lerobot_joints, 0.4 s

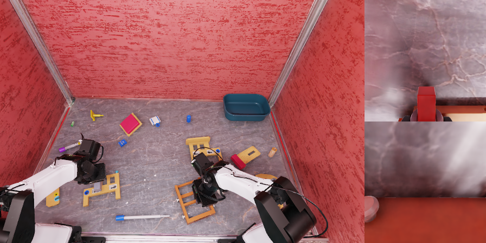R joints 35 85 42 -43 -16 105, 168 -135 17, -9 25 -96, -94 -35 -1, 8. L joints -7 79 40 -36 -5 -21, 255 287 28, 26 6 -96, 25 -97 0, 24. Camera -117 -55 872, 63 -1 -78, 1 -100 2
{"right_j1.pos": 35.1, "right_j2.pos": 85.5, "right_j3.pos": 42.4, "right_j4.pos": -42.6, "right_j5.pos": -15.6, "right_j6.pos": 105.0, "right_grip.pos": 9, "left_j1.pos": -7.0, "left_j2.pos": 79.2, "left_j3.pos": 39.5, "left_j4.pos": -36.1, "left_j5.pos": -5.1, "left_j6.pos": -21.3, "left_grip.pos": 27}

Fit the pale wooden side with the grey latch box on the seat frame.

{"right_j1.pos": 35.5, "right_j2.pos": 83.0, "right_j3.pos": 46.2, "right_j4.pos": -48.6, "right_j5.pos": -15.0, "right_j6.pos": 104.1, "right_grip.pos": 0, "left_j1.pos": -7.0, "left_j2.pos": 79.2, "left_j3.pos": 39.5, "left_j4.pos": -36.1, "left_j5.pos": -5.1, "left_j6.pos": -21.3, "left_grip.pos": 14}
